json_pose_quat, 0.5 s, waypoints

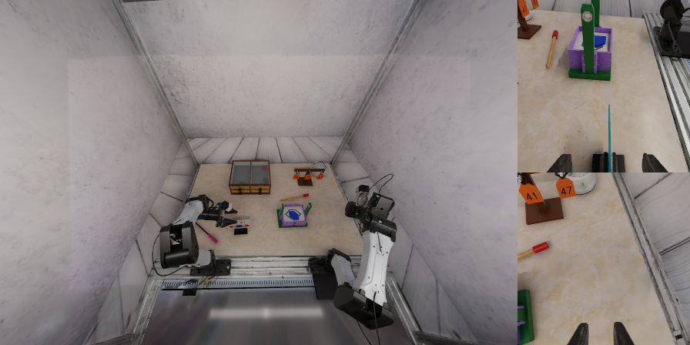R 216 -397 254, 68 -19 -71, -26 -97 1, 20. L 207 185 166, 4 -93 -37, -100 -7 6, 51. Camera -117 59 902, 65 -1 -76, -1 -100 0
{"right": {"position": [0.216, -0.397, 0.254], "rotation": [0.056, 0.916, -0.119, 0.380], "gripper": 0.020}, "left": {"position": [0.207, 0.185, 0.166], "rotation": [0.402, 0.618, -0.550, 0.393], "gripper": 0.051}}

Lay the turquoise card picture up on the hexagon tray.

{"right": {"position": [0.216, -0.397, 0.253], "rotation": [0.057, 0.916, -0.120, 0.380], "gripper": 0.021}, "left": {"position": [0.203, 0.184, 0.164], "rotation": [0.411, 0.625, -0.543, 0.383], "gripper": 0.049}}
